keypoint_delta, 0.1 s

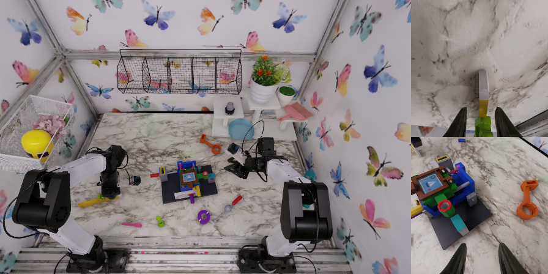R 109 750 464, -74 58 34, 42 0 91, 37. L -392 832 370, -25 97 -7, 30 1 -95, 36. Camera 881, 1 77 63, 100 -1 0

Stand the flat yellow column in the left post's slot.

R500500500502500504498500496 L497510504503503507501498515
